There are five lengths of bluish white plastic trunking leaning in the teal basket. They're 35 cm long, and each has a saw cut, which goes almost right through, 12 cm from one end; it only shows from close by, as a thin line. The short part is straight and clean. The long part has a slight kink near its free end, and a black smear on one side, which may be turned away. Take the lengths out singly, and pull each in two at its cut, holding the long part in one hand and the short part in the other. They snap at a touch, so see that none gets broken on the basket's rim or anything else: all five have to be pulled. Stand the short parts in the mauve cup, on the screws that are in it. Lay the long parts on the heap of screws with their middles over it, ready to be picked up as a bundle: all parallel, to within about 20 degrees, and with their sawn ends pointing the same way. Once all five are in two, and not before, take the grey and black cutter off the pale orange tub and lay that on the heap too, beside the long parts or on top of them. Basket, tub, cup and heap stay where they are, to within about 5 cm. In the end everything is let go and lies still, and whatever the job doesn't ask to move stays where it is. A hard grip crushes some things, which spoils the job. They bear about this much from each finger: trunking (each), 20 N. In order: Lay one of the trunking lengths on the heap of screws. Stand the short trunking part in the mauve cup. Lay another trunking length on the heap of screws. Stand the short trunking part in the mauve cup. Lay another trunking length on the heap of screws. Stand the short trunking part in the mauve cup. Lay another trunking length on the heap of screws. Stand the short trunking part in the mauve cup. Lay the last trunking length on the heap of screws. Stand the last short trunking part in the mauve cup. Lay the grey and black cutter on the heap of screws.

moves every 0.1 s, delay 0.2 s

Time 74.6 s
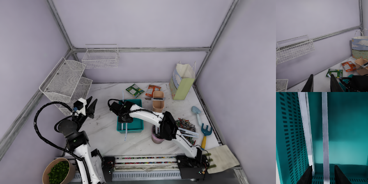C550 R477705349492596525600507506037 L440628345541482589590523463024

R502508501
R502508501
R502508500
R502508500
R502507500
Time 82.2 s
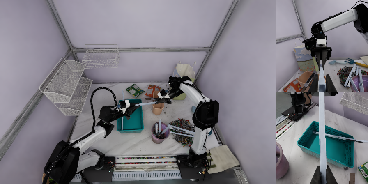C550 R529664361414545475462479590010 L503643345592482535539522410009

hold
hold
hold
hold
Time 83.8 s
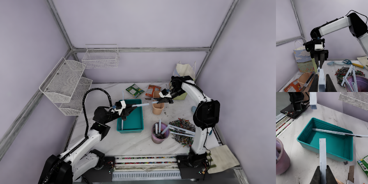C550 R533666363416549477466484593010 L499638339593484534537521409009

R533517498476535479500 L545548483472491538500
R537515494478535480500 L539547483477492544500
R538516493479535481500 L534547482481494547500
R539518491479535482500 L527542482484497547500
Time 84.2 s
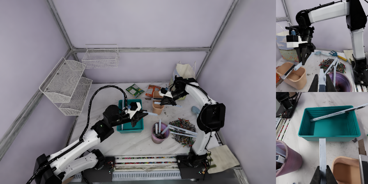C550 R541670362422561487493512599010 L516641328595512530530505405009

R540520489478536482500 L521536481487499545500
R540520488479536483500 L513530486490500538500
R540519488480537483500 L508526489492501532500
R541519488482537484500 L505519497496501522500
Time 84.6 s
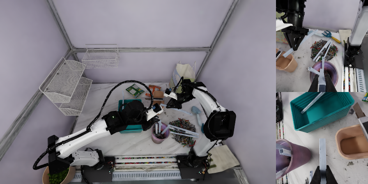C550 R552674358432573498529529591010 L530644320583552523525503403009

R541519489483538485500 L508509502498501512500
R542519489484539485500 L505507503500500507500
R541519489485540486500 L503507502500500504500
R541518489486540487500 L502508501500500503500
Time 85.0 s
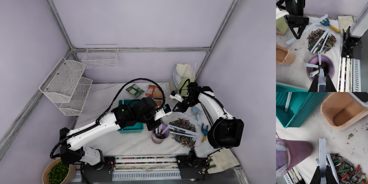C550 R564678354445583506563537568010 L534646319572567519523503403009

R541518489487541487500 L503508501
R541517490489541488500 L504507502
R540518490490542488500 L504507502
R540517491491542488500 L504506502
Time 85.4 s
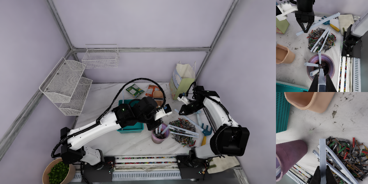C550 R575682349459591511588535533010 L533646319571568519522503403009

R539517491492542488500 L503504501
R538517492494543488500 L502501501
R538518492495543487500
R536518494497544487500
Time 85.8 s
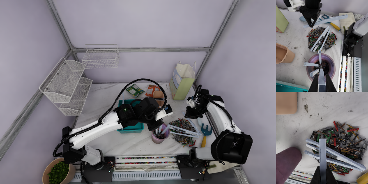C550 R586686345475596515596526493010 L534648319570569518522504403009

R535518496498545486500
R533519497499545485500
R532519498501546484500
R528520500503546483500
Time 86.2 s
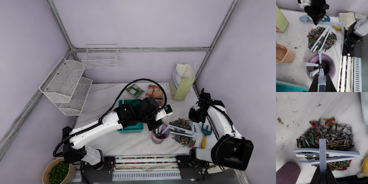C550 R594691342492598516588514454010 L534648319570569519522504403009

R525520501505546482500
R520520503507546481500
R519520504509547480500
R516522504509547479500
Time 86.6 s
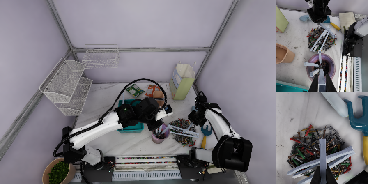C550 R600697340512598513563502423010 L534648319570569519522504403009

R515524503508547479500
R513524500507544479500
R512523498507541480500
R511520497506535481500
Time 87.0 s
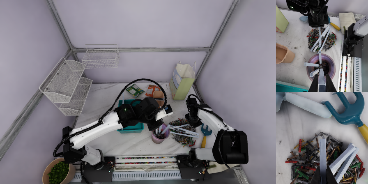C550 R601704340532595507528497404010 L534648319570569519522504403009

R510519496505531482500
R509515496504525484500
R508512498503520486500
R508507500502513488500
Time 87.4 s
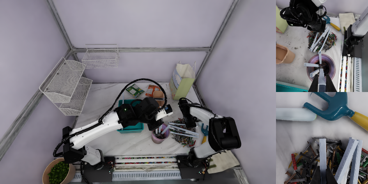C550 R601711339545589495495497400010 L534648319570569519522504403009

R507505501501508490500
R507501500500504492500
R506500500499502493500
R507498500499500493500
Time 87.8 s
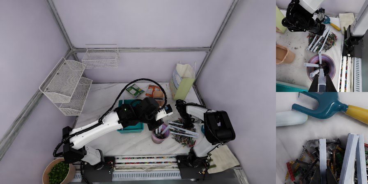C550 R601714339549587489482498402010 L534648319570569519522504403009

R507499499499500493500
R507499497498499493500
R507499497498499494500
R506499497498499495500
